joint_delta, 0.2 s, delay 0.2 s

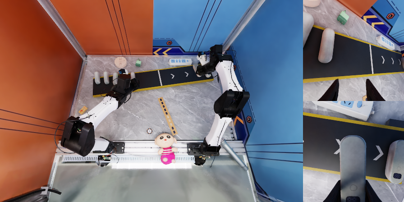R joints -2 129 121 -62 -8 -20, 520 -303 125, 35 12 -93, 33 -94 0, 34. L joints -21 90 54 -2 1 -44, 413 144 144, 74 -29 -61, 14 -82 56, 44. Camera 5 33 853, 36 0 -93, 2 -100 0

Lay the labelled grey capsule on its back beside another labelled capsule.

R462610656429528553480 L450683465825171783499
